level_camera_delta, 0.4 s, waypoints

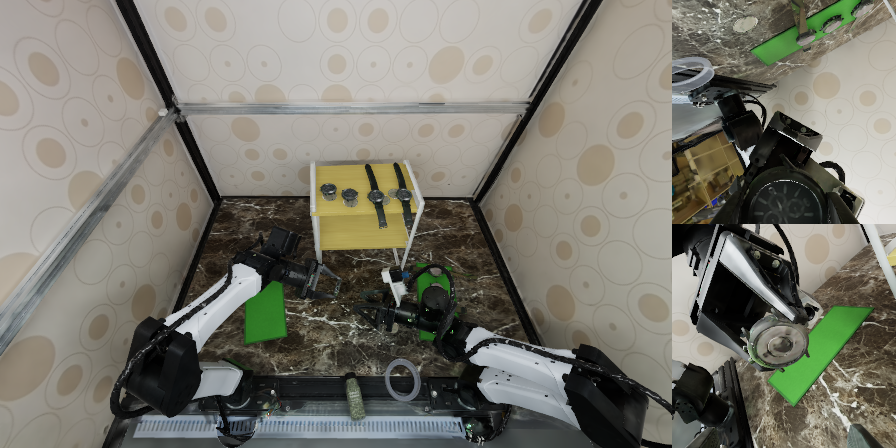R 73 679 301, -94 13 33, 34 56 75, 67. L -1 666 336, 88 46 -7, 30 -44 85, 43. Camera 876, 1 77 64, 100 -1 0

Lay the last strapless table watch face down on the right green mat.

R483467508511501509501 L506481490501505489494
